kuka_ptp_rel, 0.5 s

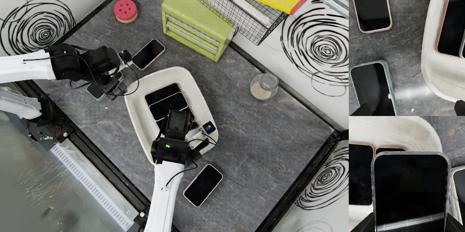R joints 33 87 71 -62 14 46, 281 -170 138, 30 -9 -95, -26 -97 1, 76. L joints -28 81 63 -54 -6 -20, 277 174 132, 32 -6 -94, -15 -99 1, 93. Camera 187 -200 902, 18 17 -97, 68 -73 0

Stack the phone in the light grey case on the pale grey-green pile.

R: PTP_REL {A1 -10.50, A2 -16.43, A3 -11.68, A4 -1.62, A5 -4.56, A6 -16.70}
R: GRIP(61.6)
L: PTP_REL {A1 -7.80, A2 11.03, A3 10.61, A4 0.33, A5 -0.40, A6 -1.67}
L: GRIP(93.8)
